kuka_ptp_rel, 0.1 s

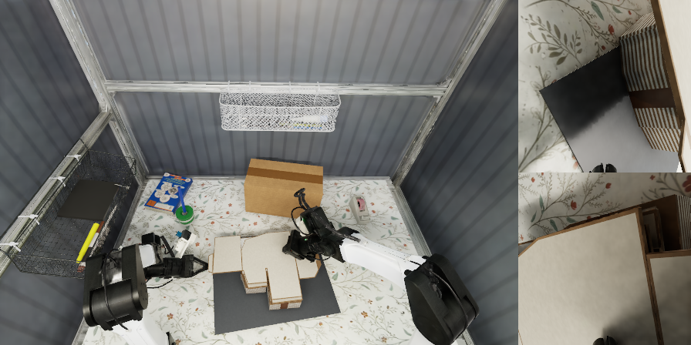R joints 34 103 66 -19 -19 51, 332 -8 98, 24 58 -78, -11 -78 -61, 0. L joints 21 101 43 -33 58 27, 284 264 49, 29 -80 -53, -24 -60 76, 0. Camera -84 62 902, 69 3 -72, 4 -100 0

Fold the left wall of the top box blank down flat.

L: PTP_REL {A1 -0.08, A2 0.06, A3 0.09, A4 0.01, A5 0.00, A6 -0.02}
